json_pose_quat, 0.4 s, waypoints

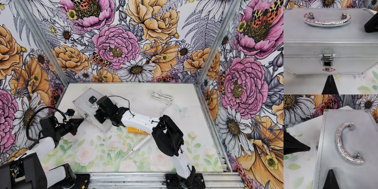R 328 190 174, 44 70 -56, 84 -54 0, 0. L 305 292 121, 74 -53 -41, -57 -82 1, 0. Camera -130 -69 868, 65 -1 -76, 0 -100 1
{"right": {"position": [0.328, 0.190, 0.174], "rotation": [0.226, -0.776, -0.424, -0.409], "gripper": 0.000}, "left": {"position": [0.305, 0.292, 0.121], "rotation": [0.169, 0.801, -0.249, 0.517], "gripper": 0.000}}

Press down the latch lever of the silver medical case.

{"right": {"position": [0.326, 0.188, 0.166], "rotation": [0.222, -0.781, -0.430, -0.396]}, "left": {"position": [0.323, 0.287, 0.111], "rotation": [0.158, 0.807, -0.242, 0.515]}}
